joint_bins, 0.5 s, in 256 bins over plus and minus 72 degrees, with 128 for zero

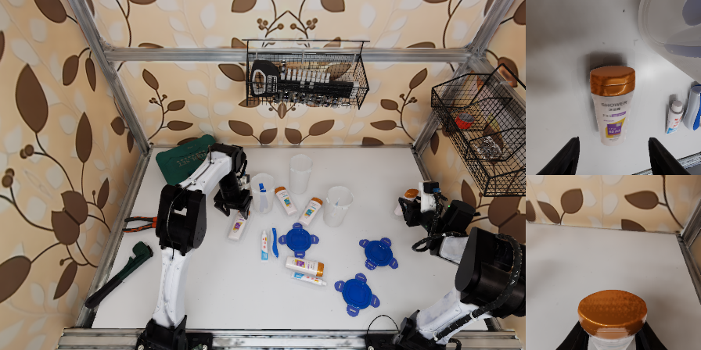R joints -28 96 35 37 -36 -13, 409 -402 99, 92 20 -34, 20 -98 -4, 41. L joints -18 131 114 -82 11 2, 378 157 62, -22 -12 -97, -29 -94 19, 62. Camera -119 61 887, 63 1 -78, 0 -100 -1

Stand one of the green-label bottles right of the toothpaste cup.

122 142 129 139 125 126 93 128 128 128 128 128 128 169
